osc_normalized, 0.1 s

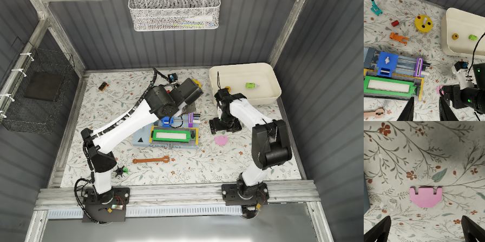R 266 -233 74, 0 1 -100, 11 -99 -1, 92. L 285 -52 288, 61 -19 -77, 7 -96 28, 28. Camera -182 -48 959, 50 1 -86, -3 -100 -3

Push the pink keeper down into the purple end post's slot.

[0.000, 0.000, 0.000, 0.000, 0.000, 0.000, -1.00, 0.002, -0.001, -0.003, 0.000, 0.000, 0.000, 0.40]
